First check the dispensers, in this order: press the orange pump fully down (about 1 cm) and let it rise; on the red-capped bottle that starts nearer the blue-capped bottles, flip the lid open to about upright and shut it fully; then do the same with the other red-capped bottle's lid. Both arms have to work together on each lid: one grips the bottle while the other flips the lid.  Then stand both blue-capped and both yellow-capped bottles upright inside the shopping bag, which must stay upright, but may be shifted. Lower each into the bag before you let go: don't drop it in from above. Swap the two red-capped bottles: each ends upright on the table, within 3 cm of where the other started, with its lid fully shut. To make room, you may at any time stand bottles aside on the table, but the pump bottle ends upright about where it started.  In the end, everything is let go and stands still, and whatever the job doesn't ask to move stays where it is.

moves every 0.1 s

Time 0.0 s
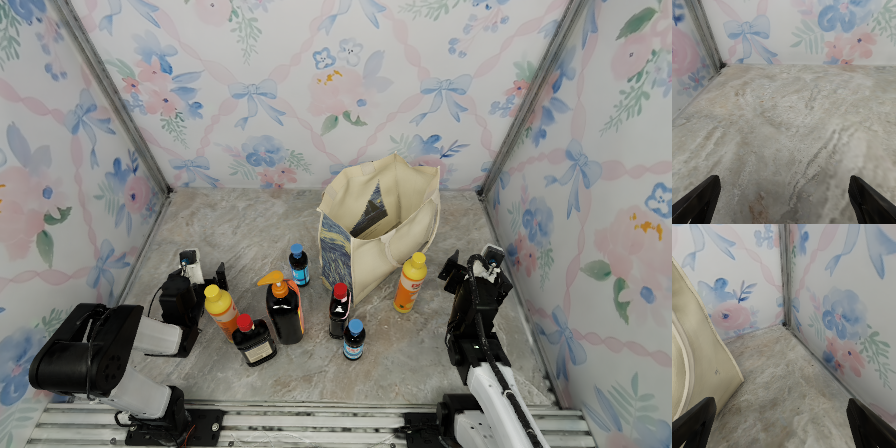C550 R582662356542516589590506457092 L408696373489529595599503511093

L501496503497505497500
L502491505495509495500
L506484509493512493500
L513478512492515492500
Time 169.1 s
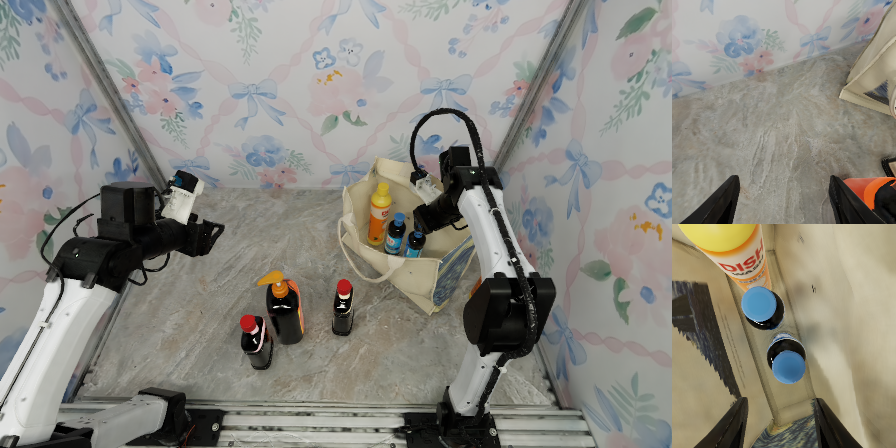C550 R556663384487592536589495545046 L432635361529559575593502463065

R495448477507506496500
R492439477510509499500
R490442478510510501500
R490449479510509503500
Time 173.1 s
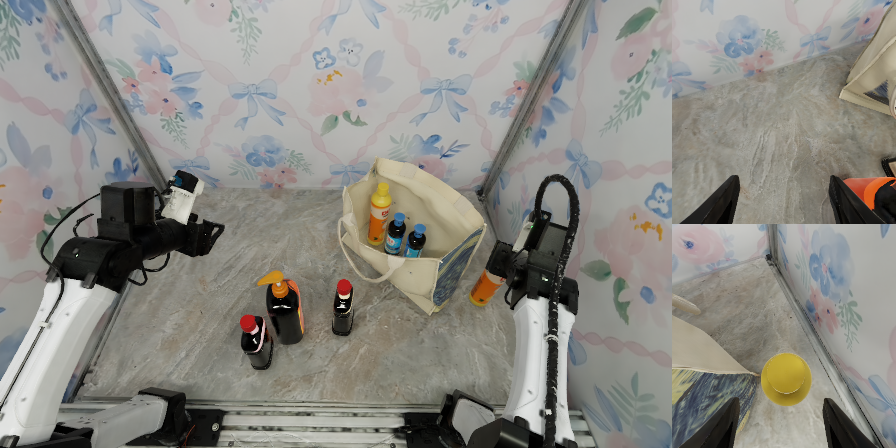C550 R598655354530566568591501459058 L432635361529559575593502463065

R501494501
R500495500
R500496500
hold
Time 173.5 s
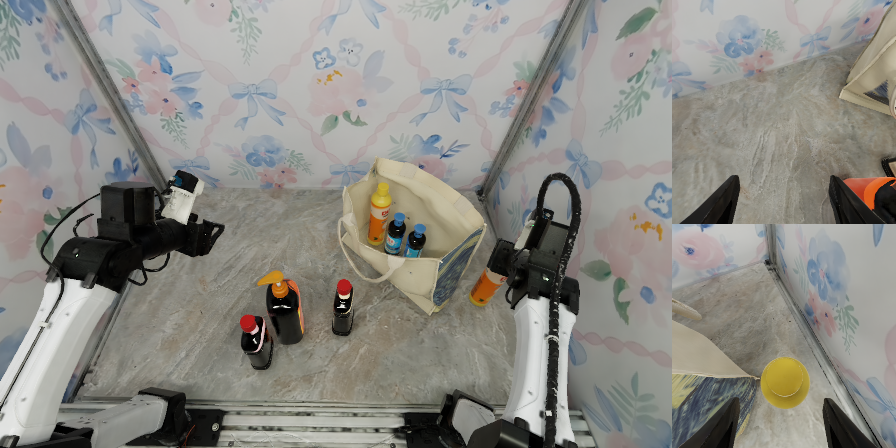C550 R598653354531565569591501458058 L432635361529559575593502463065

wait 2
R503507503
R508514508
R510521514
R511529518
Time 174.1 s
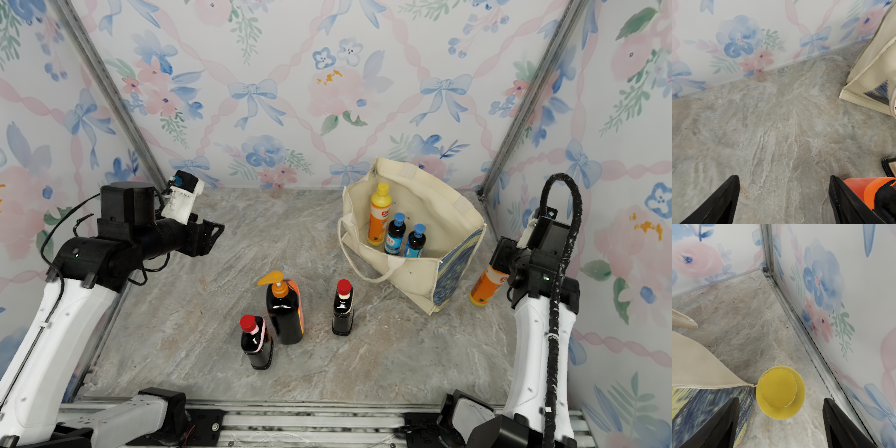C550 R601654356533563570590501457058 L432635361529559575593502463065

R508531517496498501500
R506526514497498501500
R503518509
R501514505
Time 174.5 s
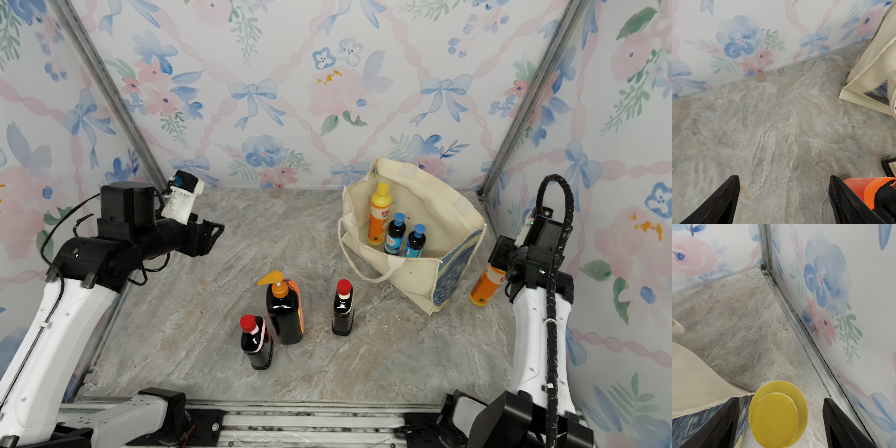C550 R603657360533563570590501457058 L432635361529559575593502463065

R500514502497498501460
R499516501497498501460
R499517501496498501461
R499517500496498501471
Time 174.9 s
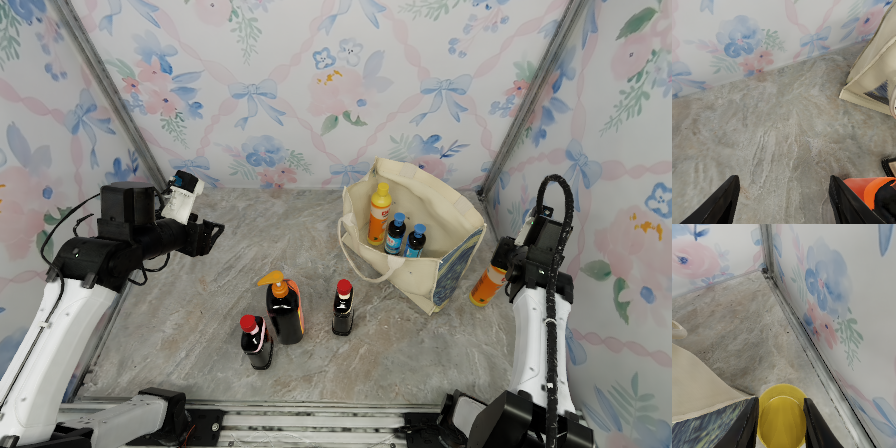C550 R603657361533562571590501457031 L432635361529559575593502463065

R499517499496499501471
R499516499495499502471
R502502502500500500490
R503489506505500497490
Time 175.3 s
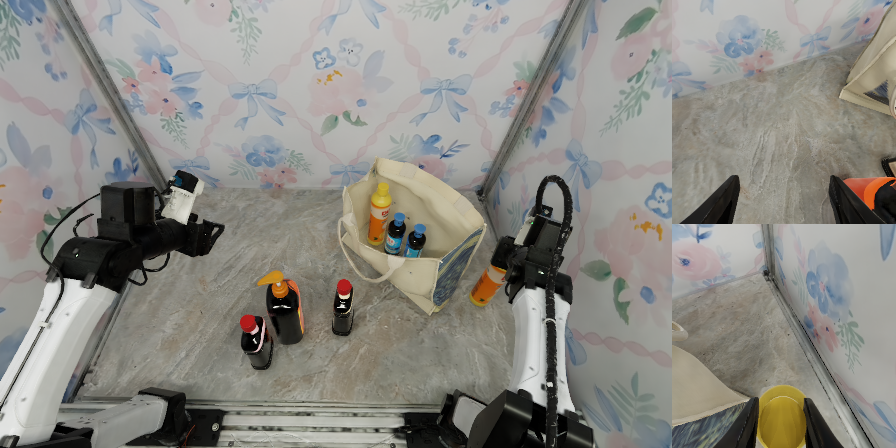C550 R603657362533561572591501458031 L432635361529559575593502463065

R504473507507500496490
R505456508509500495490
R503447508509499496490
R502438506509499495490
R499431503511499494490
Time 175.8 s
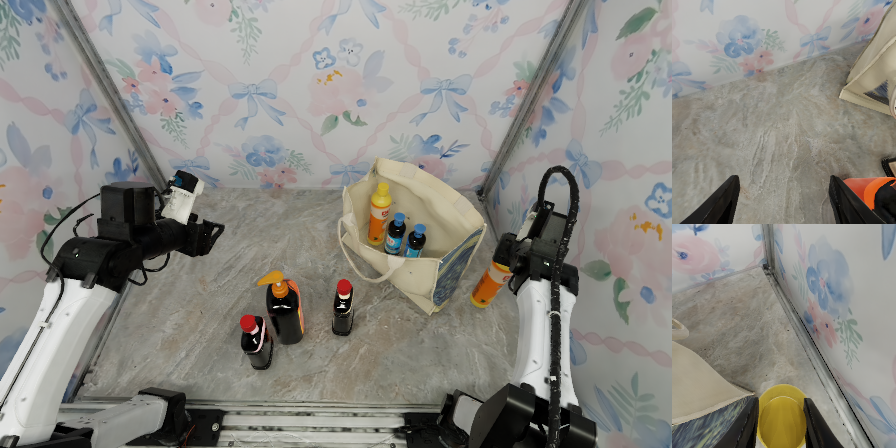C550 R603654361531565569591500458031 L432635361529559575593502463065

R495429501512499494490
R491434499511498494490
R488441496509498494490
R484445493507497494490
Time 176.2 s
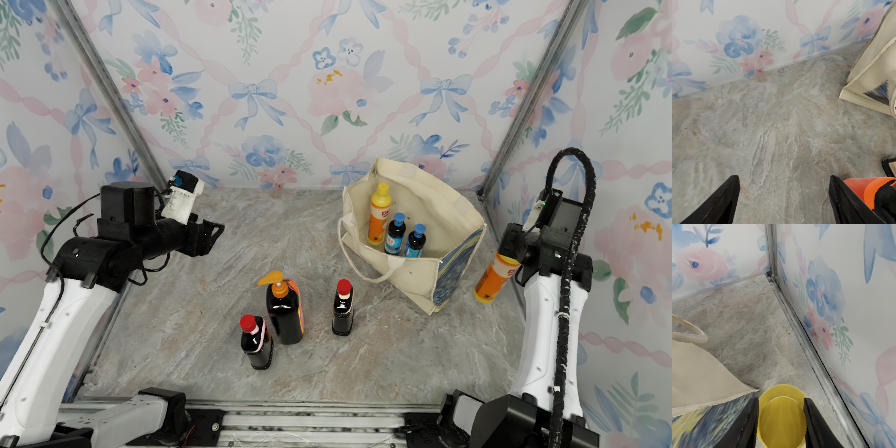C550 R600645360530565569592500460031 L432635361529559575593502463065

R481446490507497494490
R476442483506496494490
R470438477506494493490
R464436470506492493490
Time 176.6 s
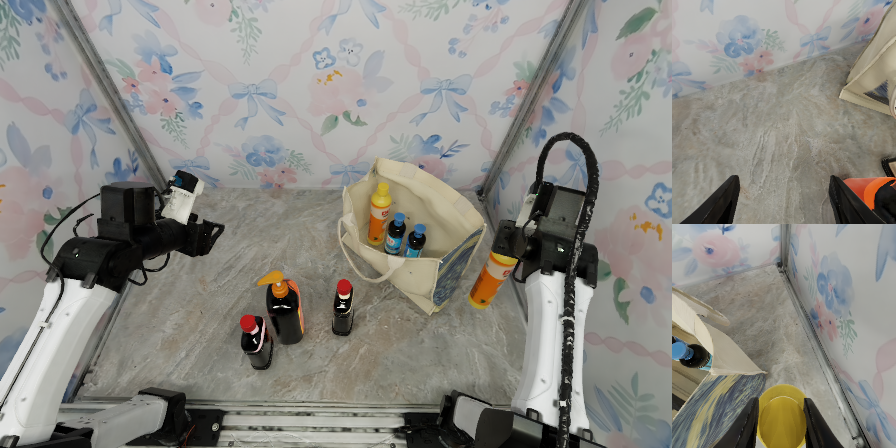C550 R592638356526570567594497466031 L432635361529559575593502463065

R460437465507490493490
R460442463507489494490
R461447463507488495490
R464452465507487497490
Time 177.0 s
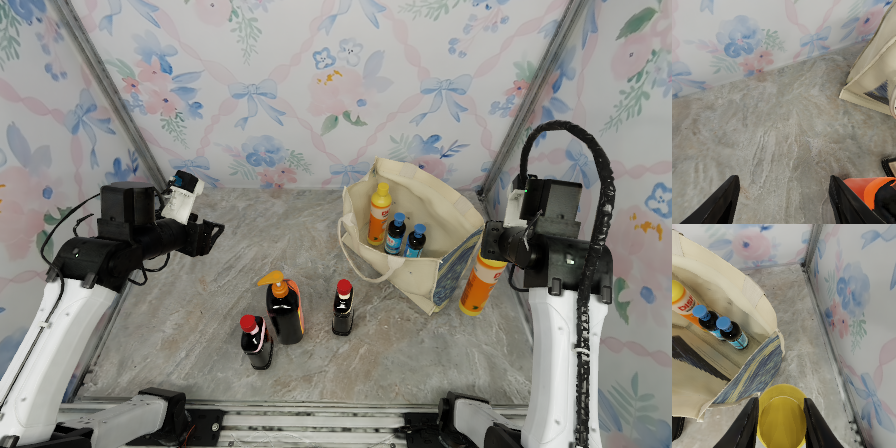C550 R578627347518571569598494481031 L432635361529559575593502463065

R465456467507487498490
R464458468509485500490
R462458469510484501490
R461456472512483504490
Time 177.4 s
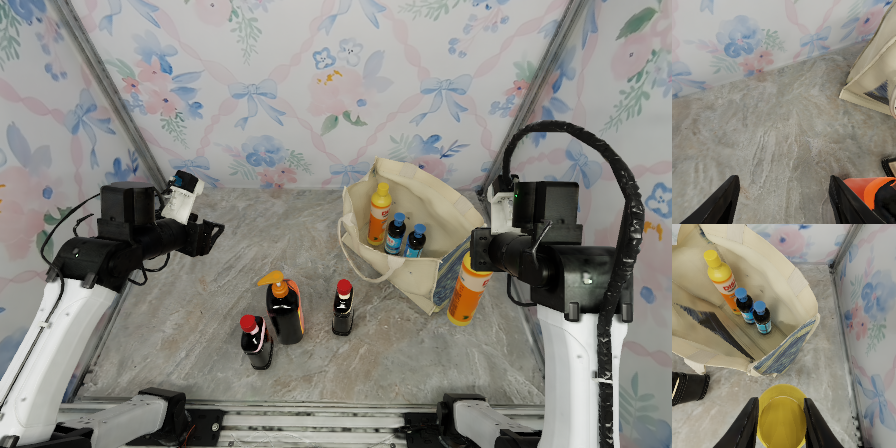C550 R565621338505572570600494499031 L432635361529559575593502463065

R460454476513483507490
R461453481515484510490
R460454486515484512490
R459455491514484514490
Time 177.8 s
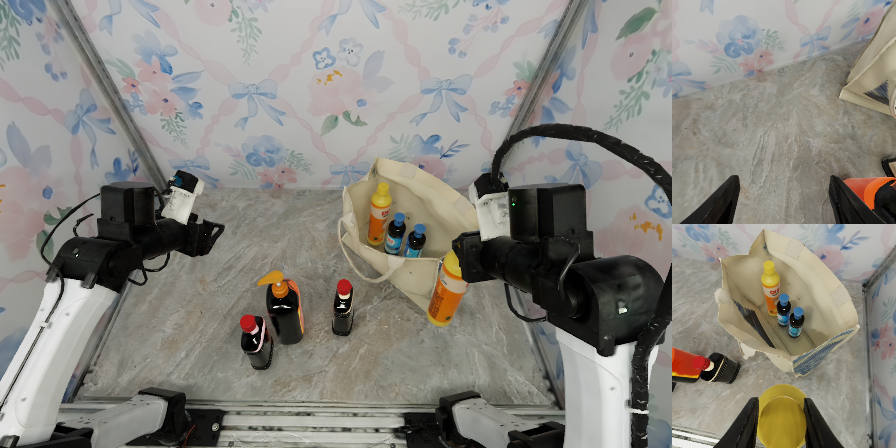C550 R552612332486568572598500519031 L432635361529559575593502463065

R459453493514485516490
R460450494515485516490
R460448494517484515490
R463447494519483512490
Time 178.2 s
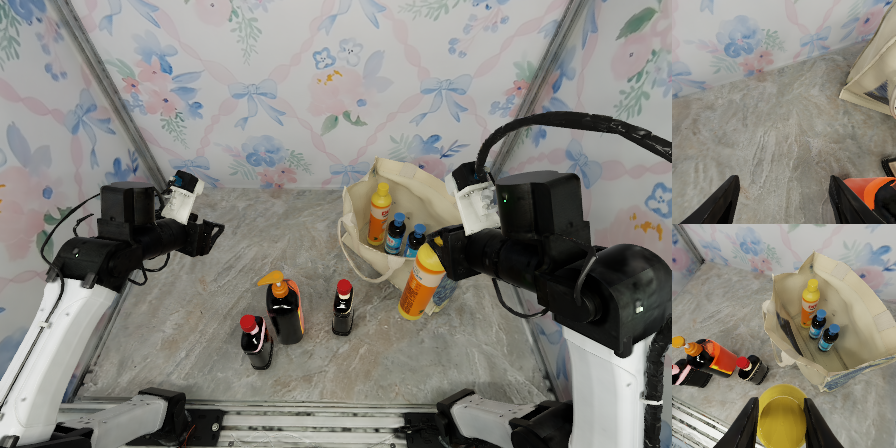C550 R540605331467563571593506537031 L432635361529559575593502463065

R465446496520483510490
R470447499522485508490
R474448500523486505490
R484455500521491506490
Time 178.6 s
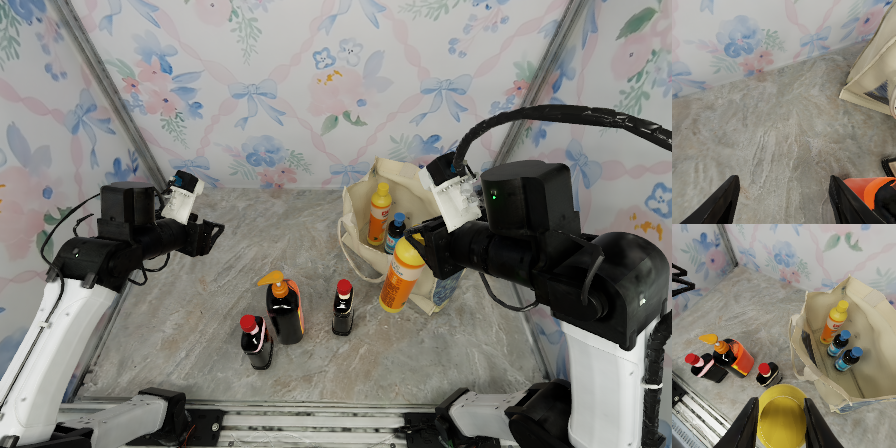C550 R530600329455558568585503553031 L432635361529559575593502463065

R492457501519495507490
R499461502517499508490
R500462502516500509490
R500463501515500510490
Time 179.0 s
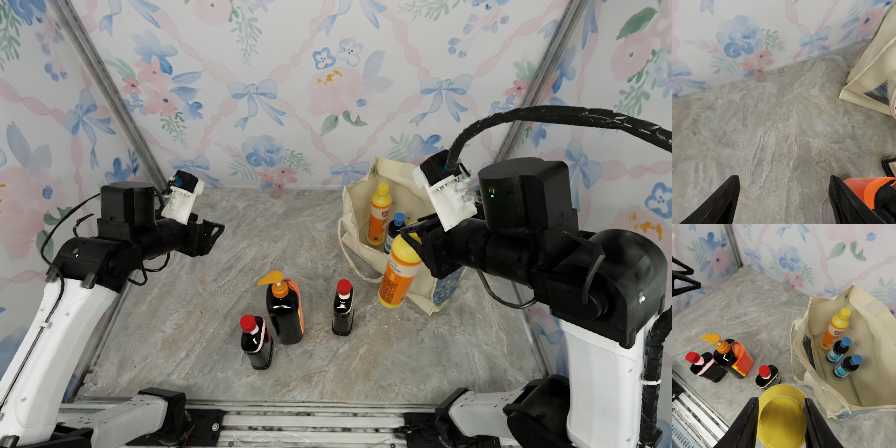C550 R529599330454557568583501556031 L432635361529559575593502463065

R499463501515500510490
R499464501514500510490
R499466502513500509490
R499473502511500508490
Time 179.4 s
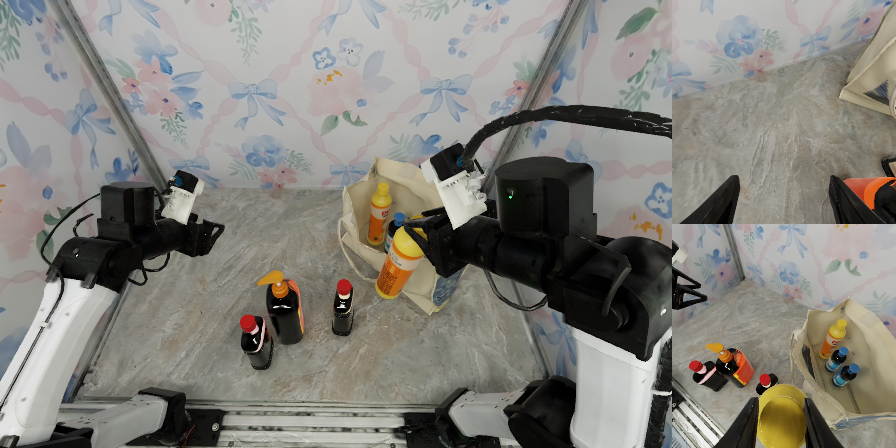C550 R529593329451550572583500556031 L432635361529559575593502463065

R497482504508500506490
R496490505504500503490
R495496507
R495500507
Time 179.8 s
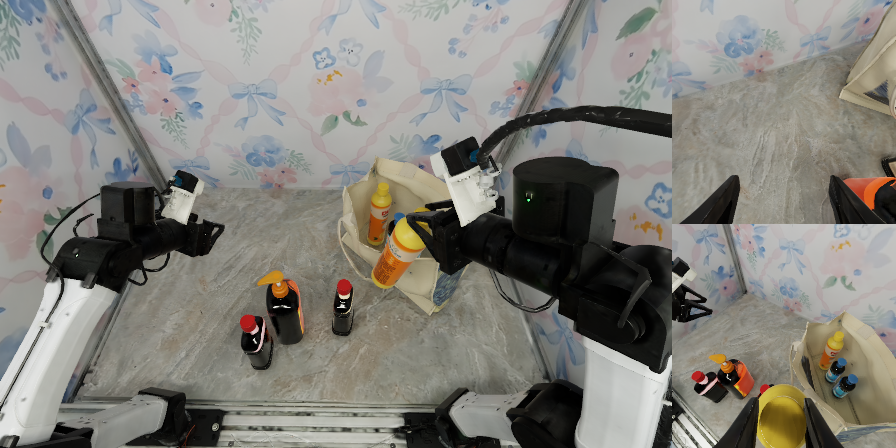C550 R529590329450544574583500556031 L432635361529559575593502463065

R496500505
R499499502
hold
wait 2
R501498503498505505490
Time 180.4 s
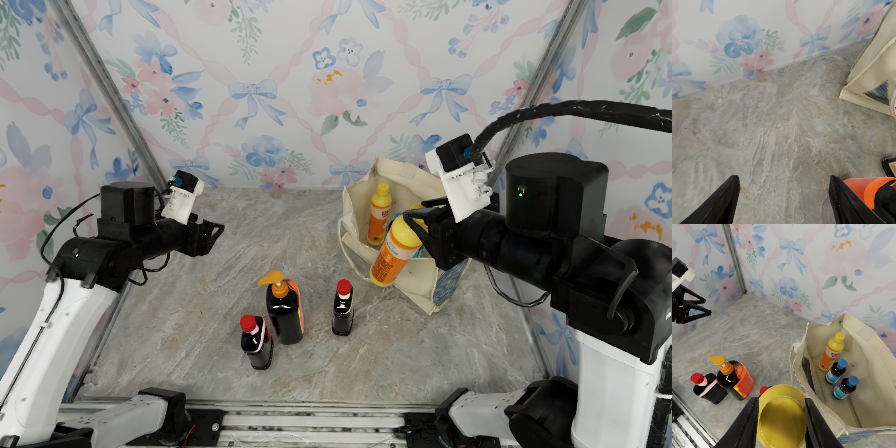C550 R528590330450544574583501556031 L432635361529559575593502463065

R502497507495509510490
R506494517493518517490
R508492525491525522490
R513487532492532527490
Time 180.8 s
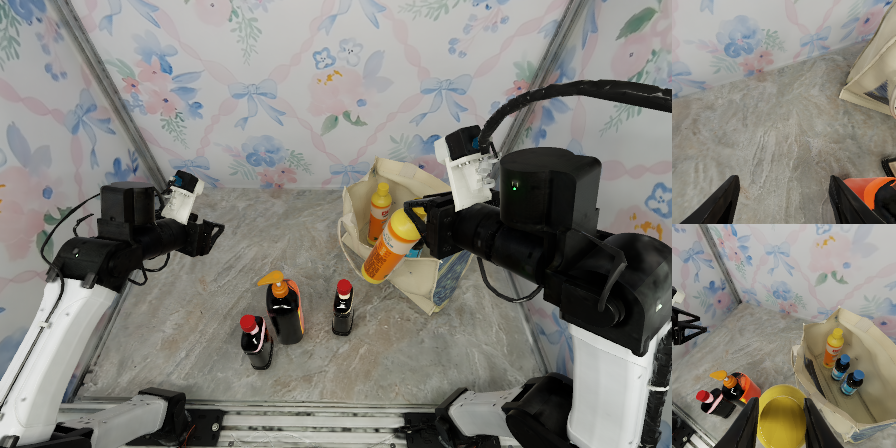C550 R529589334455543579589515543031 L432635361529559575593502463065

R518484537494538531490
R528484542498543529490
R537486545501547525490
R540492544501548525490
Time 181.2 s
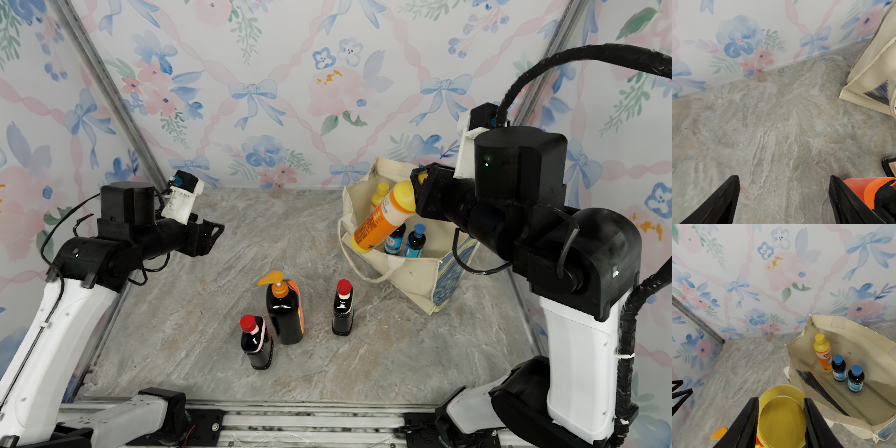C550 R534586347478539589593536508031 L432635361529559575593502463065

R541499542501548526490
R546518534496545512490
R548533527491540497490
R549549519482533480490
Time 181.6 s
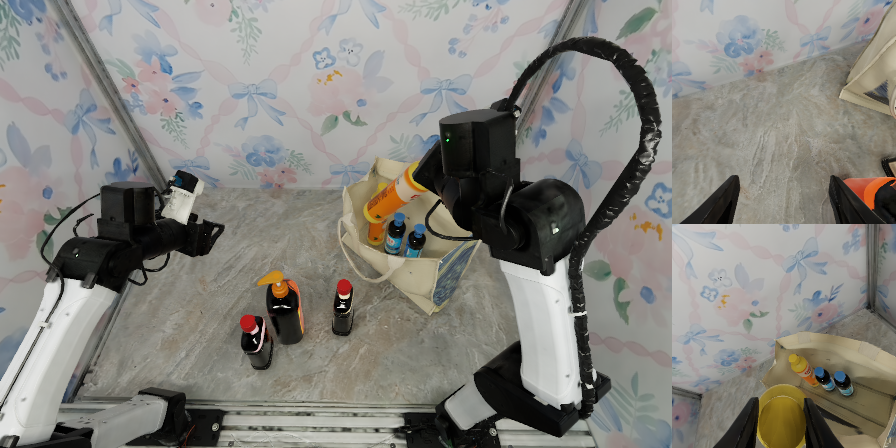C550 R544591359509541591586543472031 L432635361529559575593502463065

R550561511474527469490
R549568507470524468490
R546571505468523469490
R542564504473523476490
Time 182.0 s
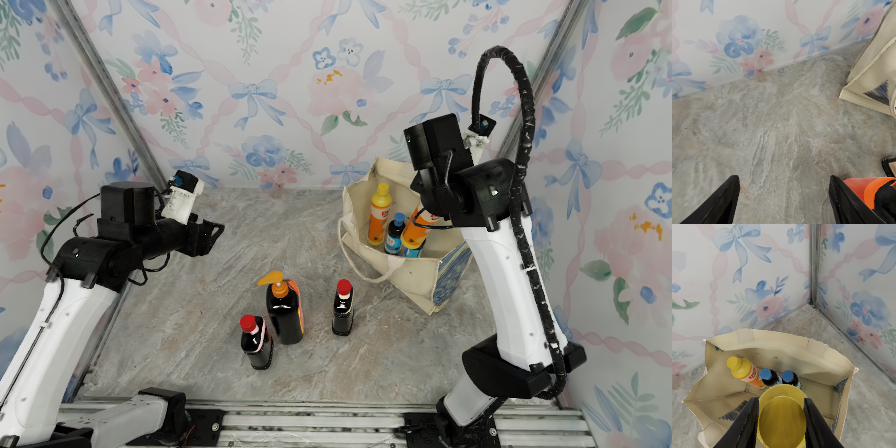C550 R554609367537556574584513448031 L432635361529559575593502463065

R538557503478523482490
R536551501483524486490
R536546498486525488490
R536545495487525488490
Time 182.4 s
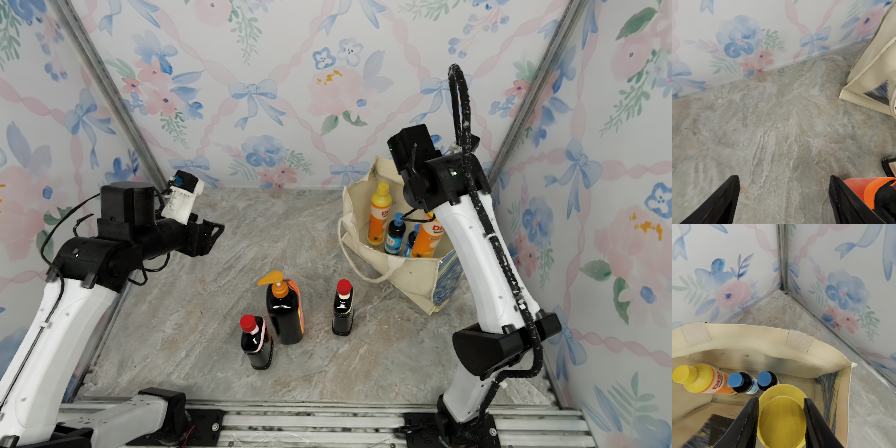C550 R559625373551563559574503433031 L432635361529559575593502463065

R537544492488524488490
R536543489489523488490
R535541488490523488490
R532538486491520488490
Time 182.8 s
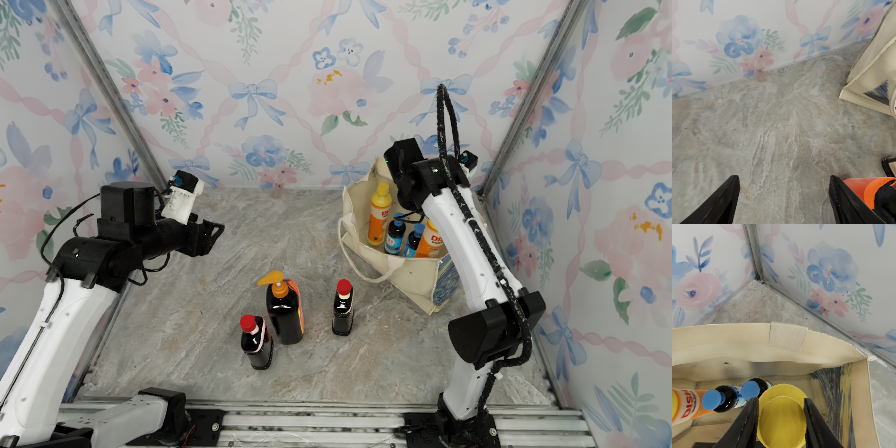C550 R563639377559566546561501421031 L432635361529559575593502463065

R530537484491517488490
R527535481491512487490
R524531478491509486490
R520526481493506488490
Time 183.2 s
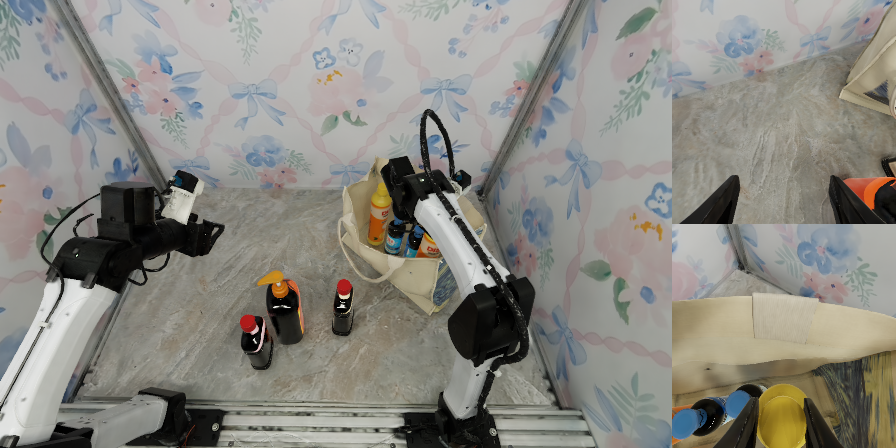C550 R565654378562568539554499416031 L432635361529559575593502463065

R517518483496505491490
R517504481497504491490
R516504479494504492490
R516505478492504492490
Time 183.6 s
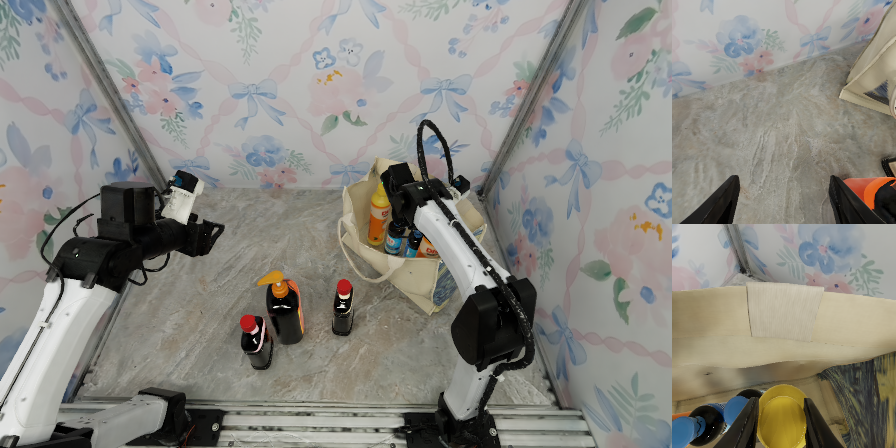C550 R565656379563565542553503415031 L432635361529559575593502463065

R516504479491504492490
R516504478491504492490
R515504478491504492490
R515505479491504492490
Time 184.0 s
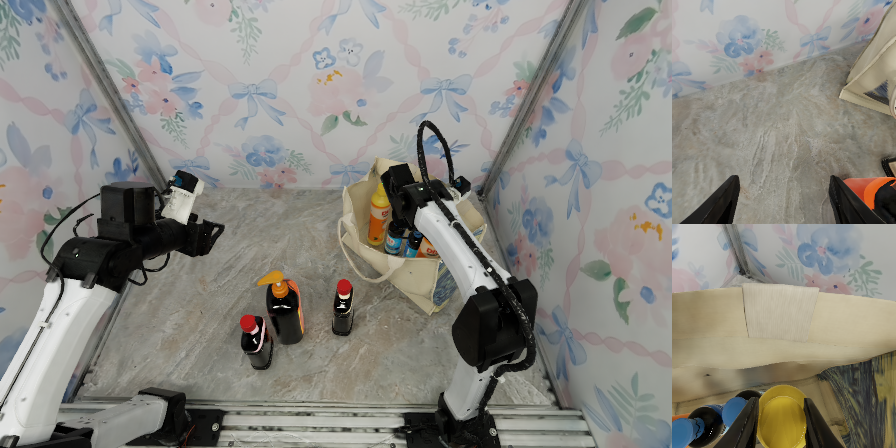C550 R566656379564565542552503415031 L432635361529559575593502463065

R514505480490503492490
R512505482490502493490
R511504483489501493490
R509505484489501494490
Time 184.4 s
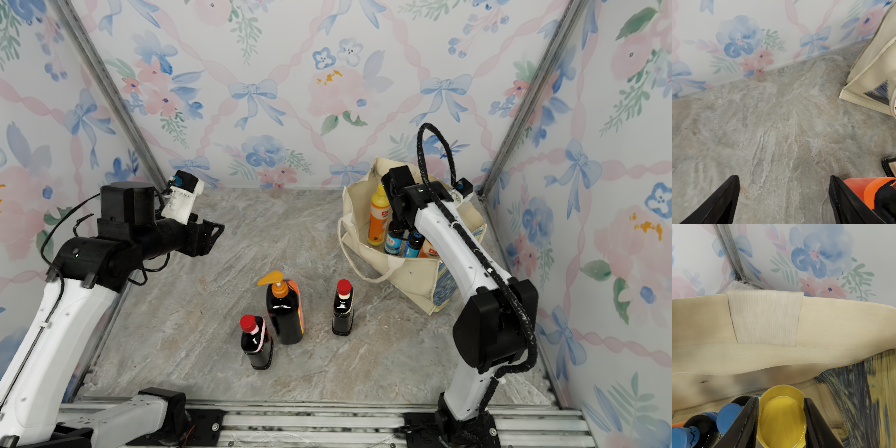C550 R567656378566563541550503413031 L432635361529559575593502463065

R507504485489500495490
R505504486490499496490
R502504489491498497490
R500504492493498498490
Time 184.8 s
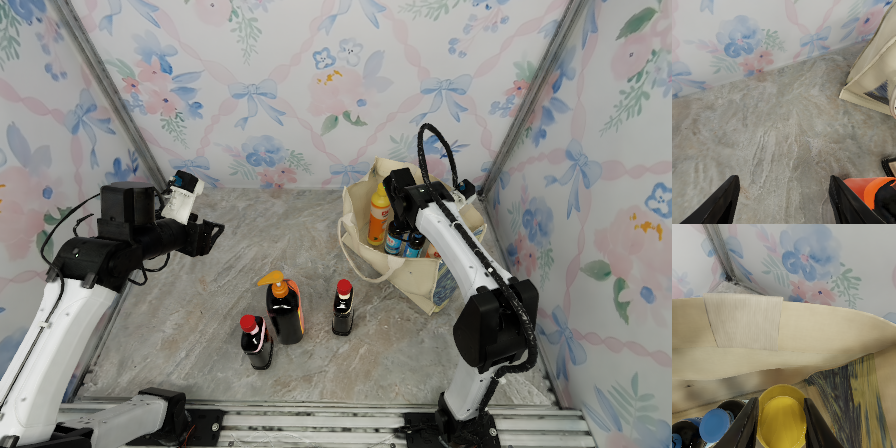C550 R569656376569562537548499413031 L432635361529559575593502463065

R499504494494498499490
R499504495494498499490
R498503496495498500490
R497503497496498500490
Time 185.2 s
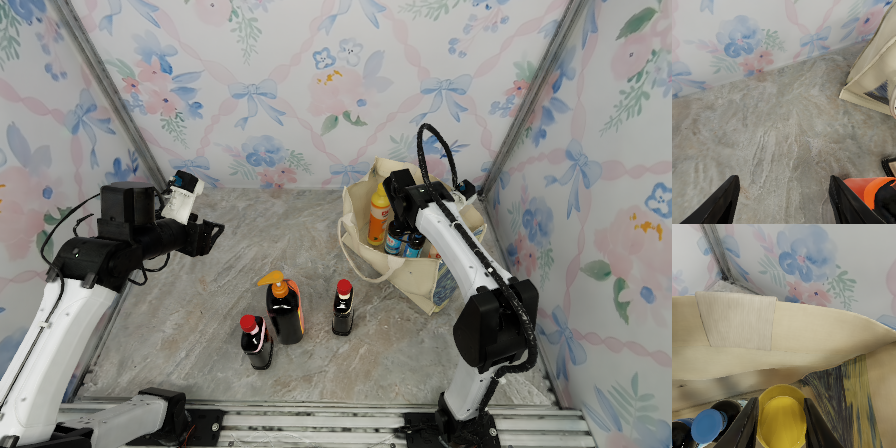C550 R570656375570562536549496413031 L432635361529559575593502463065

R497503498497498501490
R497503498497499501490
R498503498497499501490
R498503498497499501490
R499503499
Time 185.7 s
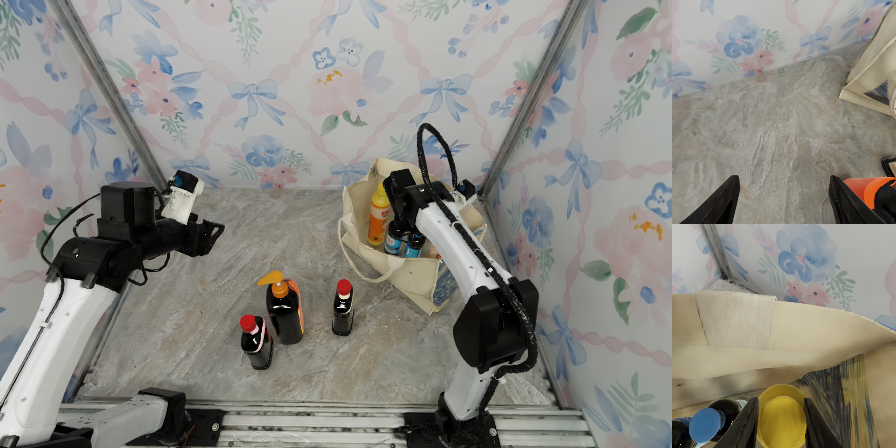C550 R570656374570562535549495413031 L432635361529559575593502463065

R499503499
R498503500
R498503500
R498503500
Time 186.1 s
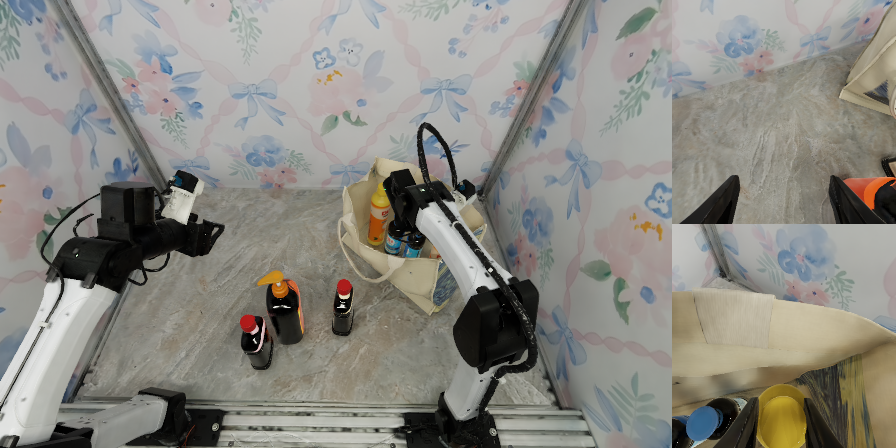C550 R570656374570562535549493413031 L432635361529559575593502463065

R499503501
R499503501
R499503501500500501517
R498503501500500501517
R498503501500500501515
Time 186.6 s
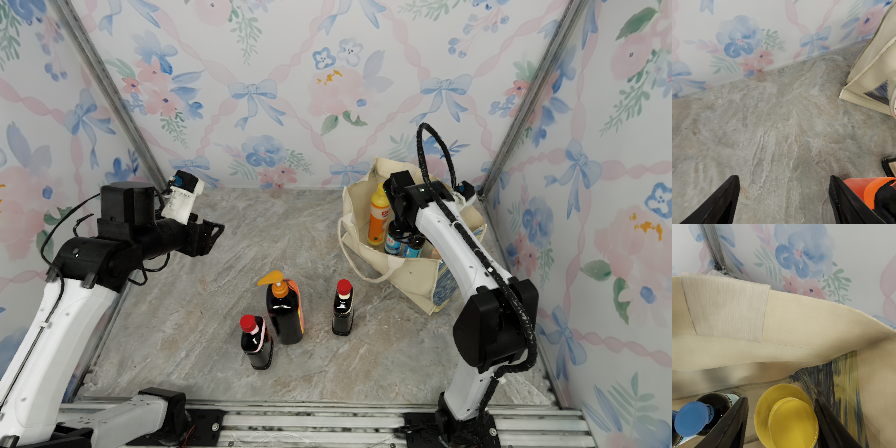C550 R570657372570564532550488415046 L432635361529559575593502463065

R498500506505501502500
R498486510509502504500
R497475511511501505500
R495465511511500506500
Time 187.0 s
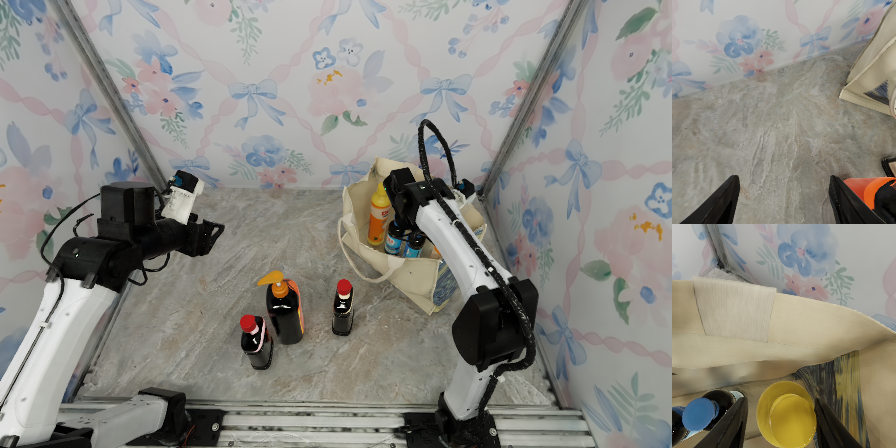C550 R569654373568565534551491415046 L432635361529559575593502463065

R495461509510499505500
R494463506507497503500
R492466503504495501500
R490467500502492500500
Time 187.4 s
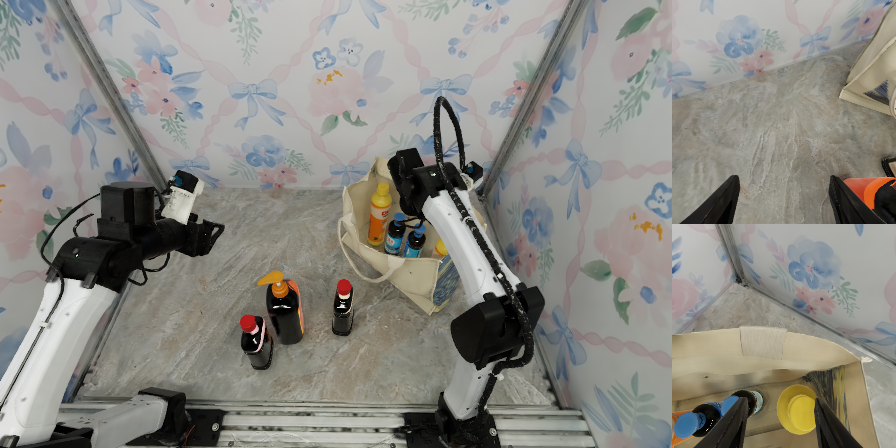C550 R568643375564565540554499416046 L432635361529559575593502463065

R487465498502489499500
R485463495502487498506
R485462493503486498506
R488460489504486499510
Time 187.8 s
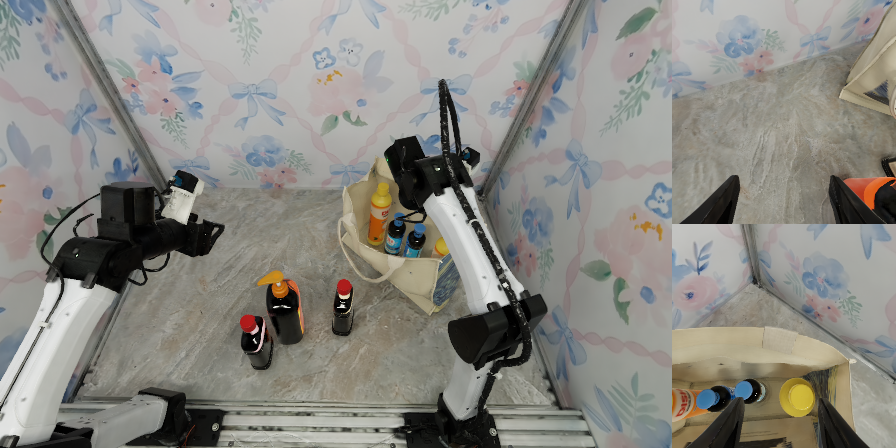C550 R563634374560565548565496424053 L432635361529559575593502463065

R491458486505485500507
R509463472504483506510
R527468459504482513507
R542482451505483516500
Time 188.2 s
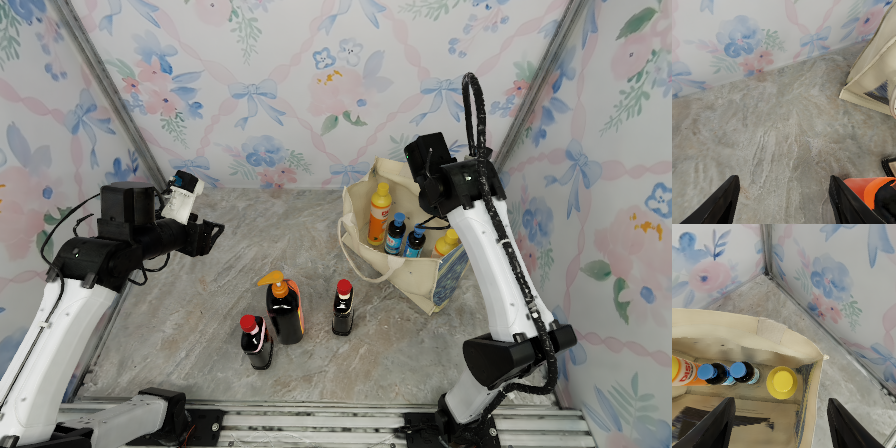C550 R568627364549570553575497434065 L432635361529559575593502463065

R546492454507484516500
R537504463510483511500
R531508472513481506500
R525506480516482499500
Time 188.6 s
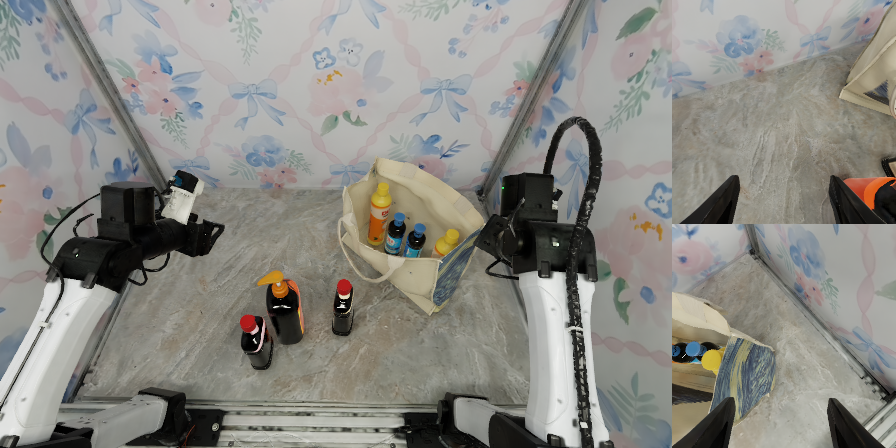C550 R586634343537576554579506438065 L432635361529559575593502463065

R522497485520484494500
R509486500519486493500
R501479512517488494500
R498476519514491495500
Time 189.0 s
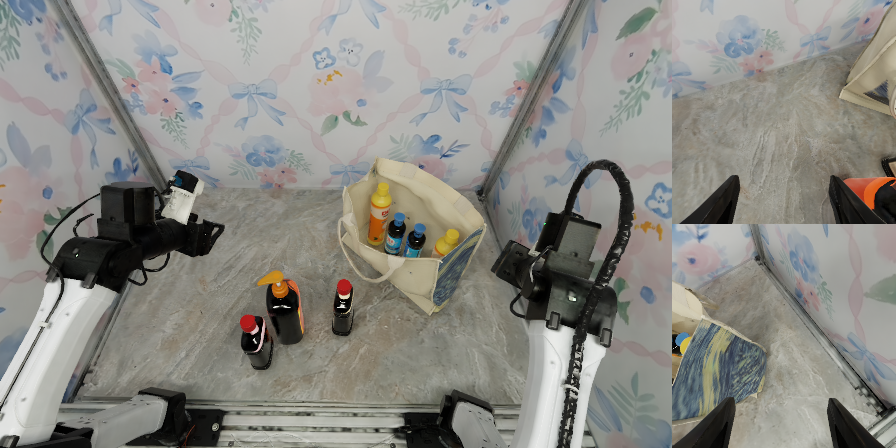C550 R590636337533569564584509447065 L432635361529559575593502463065

R499480517512495496500
R500483514510497497500
R501483512510499497500
R502486510509499498500
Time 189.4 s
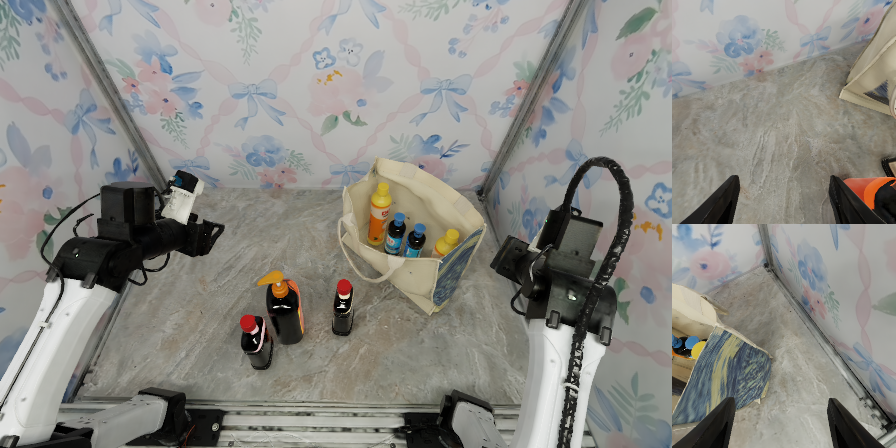C550 R590634339532566568586510450065 L432635361529559575593502463065

R502489508507500498500
R502493506504500499500
R501495503
R501497501
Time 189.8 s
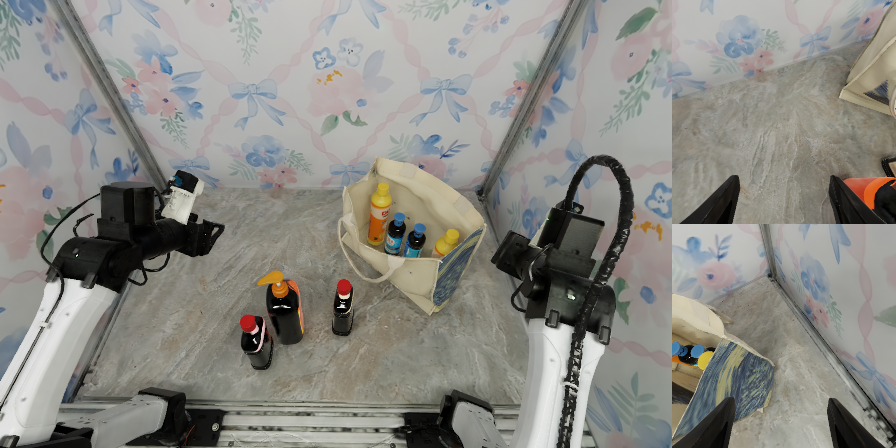C550 R590632341532563570586511451065 L432635361529559575593502463065

R501498500
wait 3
R500499499
R499499499
R499498499
R500499499
R499499499
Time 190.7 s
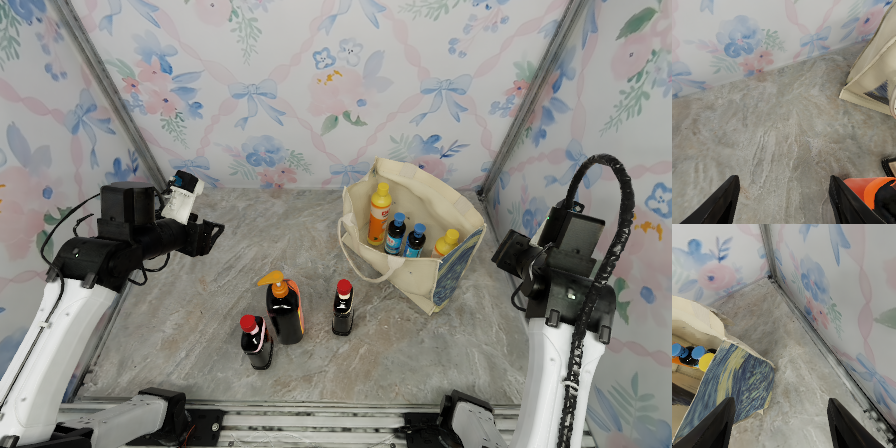C550 R590632341533563571586511451065 L432635361529559575593502463065

hold
hold
hold
hold
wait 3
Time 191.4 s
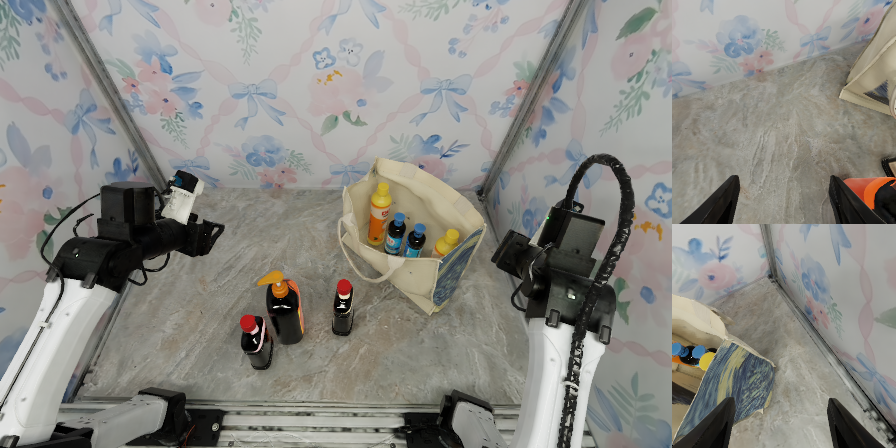C550 R590632341532563571586511451065 L432635361529559575593502463065

done
